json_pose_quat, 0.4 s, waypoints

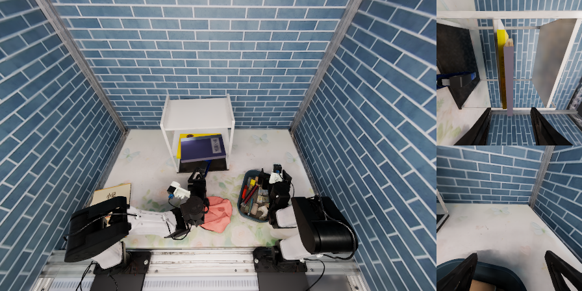R 349 -336 115, 96 -20 -19, -18 -98 13, 93. L 291 18 201, 100 3 -1, 1 -1 100, 55. Camera -56 -58 802, 64 -1 -77, -1 -100 1
{"right": {"position": [0.349, -0.336, 0.115], "rotation": [0.106, 0.772, -0.029, 0.626], "gripper": 0.093}, "left": {"position": [0.291, 0.018, 0.201], "rotation": [0.487, 0.496, 0.507, 0.509], "gripper": 0.055}}

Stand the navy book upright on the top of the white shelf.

{"left": {"position": [0.369, 0.026, 0.199], "rotation": [0.491, 0.495, 0.506, 0.509], "gripper": 0.040}}
